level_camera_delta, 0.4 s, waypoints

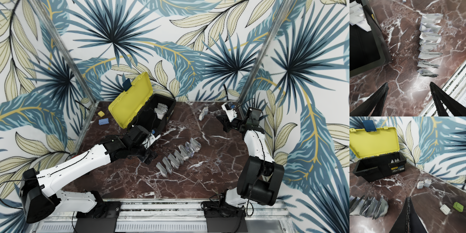R 240 659 520, -62 38 68, 74 0 67, 0. L -118 707 348, 37 85 37, 70 1 -71, 82. Camera 894, 0 78 62, 100 0 0

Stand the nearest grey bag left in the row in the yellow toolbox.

R500500500500500500500 L495533421495507503501
